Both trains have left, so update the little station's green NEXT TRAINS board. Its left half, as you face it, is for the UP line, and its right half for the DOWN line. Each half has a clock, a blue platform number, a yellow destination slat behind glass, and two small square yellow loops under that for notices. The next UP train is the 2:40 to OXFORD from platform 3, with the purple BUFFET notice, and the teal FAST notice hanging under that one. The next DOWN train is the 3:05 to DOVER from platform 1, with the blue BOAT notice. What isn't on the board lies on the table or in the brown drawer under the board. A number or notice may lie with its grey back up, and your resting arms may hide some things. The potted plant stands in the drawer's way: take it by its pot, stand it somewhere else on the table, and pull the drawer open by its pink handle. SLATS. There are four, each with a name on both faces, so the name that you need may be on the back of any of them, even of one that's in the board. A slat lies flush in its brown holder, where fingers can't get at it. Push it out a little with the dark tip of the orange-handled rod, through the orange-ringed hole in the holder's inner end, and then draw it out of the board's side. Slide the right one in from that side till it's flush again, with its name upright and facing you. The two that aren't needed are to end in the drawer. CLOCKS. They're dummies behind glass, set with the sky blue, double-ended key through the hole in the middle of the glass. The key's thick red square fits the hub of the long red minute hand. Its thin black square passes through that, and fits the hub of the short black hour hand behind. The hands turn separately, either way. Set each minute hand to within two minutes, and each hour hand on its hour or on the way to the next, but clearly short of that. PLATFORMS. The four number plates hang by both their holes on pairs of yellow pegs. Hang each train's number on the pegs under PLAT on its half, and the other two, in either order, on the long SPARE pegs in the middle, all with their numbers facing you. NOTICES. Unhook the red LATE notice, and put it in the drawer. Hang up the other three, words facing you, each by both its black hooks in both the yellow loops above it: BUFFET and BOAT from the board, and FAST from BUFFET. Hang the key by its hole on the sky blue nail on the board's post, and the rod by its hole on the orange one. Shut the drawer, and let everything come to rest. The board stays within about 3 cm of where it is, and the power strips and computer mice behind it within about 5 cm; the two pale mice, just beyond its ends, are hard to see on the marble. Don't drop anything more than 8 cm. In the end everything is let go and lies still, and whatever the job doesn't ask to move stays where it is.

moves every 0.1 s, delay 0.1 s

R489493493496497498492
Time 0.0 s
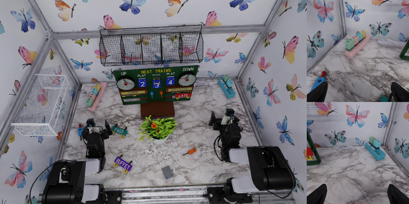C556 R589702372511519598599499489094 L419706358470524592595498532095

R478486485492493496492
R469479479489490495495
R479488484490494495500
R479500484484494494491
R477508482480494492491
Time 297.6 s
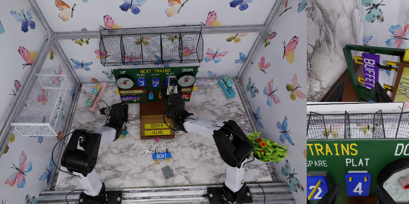C556 R518670400497500600600501503059 L453712390503547588510412546046

L490525475467508507500
L490524471467509507500
L489522468467509507500
L489520465467508506500
L489519462468508506500
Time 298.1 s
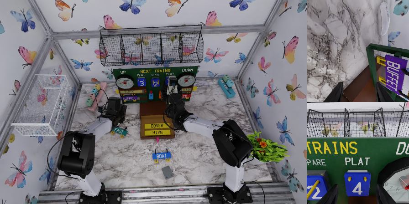C556 R518670401497500600600501503059 L450716384506574567520433572047

L488520458467508506500
L487521456466508506500
L487522455467507506500
L488524455468507506500
L490524458471506505500
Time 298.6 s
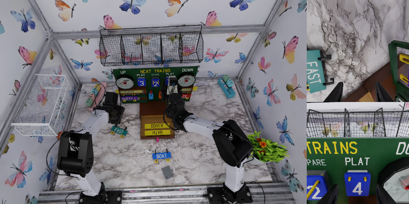C556 R518670401497500600600501503059 L447717374506590543529458586047

L491520463475505504500
L492516469479503503500
L492514472482502503500
L493512476484502503500
L493511478485502502500
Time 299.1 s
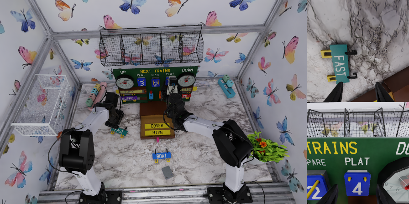C556 R518670401497500600600501503059 L445720365504597524534476591047

L493510480486502502500
L493511480486502502500
L494510482487501502500
L495510485489501502500
L495508488490500501500
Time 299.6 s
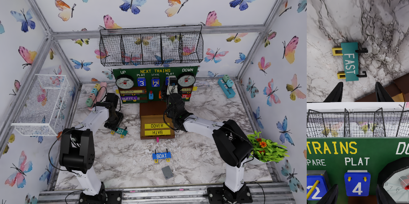C556 R518670401497500600600501503059 L445721361503599516537484592048

L495508490491500501500
L495507491492500501500
L495508491492500501500
L496507491493500501500
L498504493495500500500
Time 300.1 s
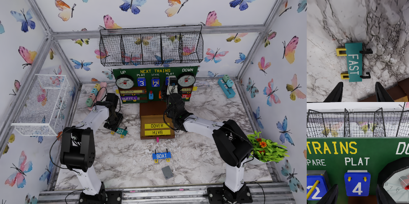C556 R518670401497500600600501503059 L444722360502599511537489592048

L499501496
hold
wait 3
R500500502
R500500504
R500500506
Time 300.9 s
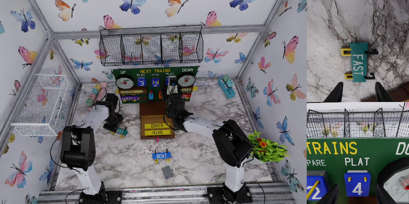C556 R519670401497500600600501503059 L443723359503600508537491592048

R500502506500499500500
R499504507
R498505508
R497504507
R496504507
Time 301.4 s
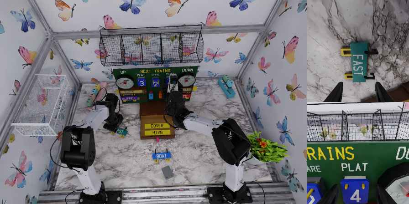C556 R519669404498499600600502502059 L443723359503600508537491592048

R497504507
R497504506
R498506504
R497506501
R497507500
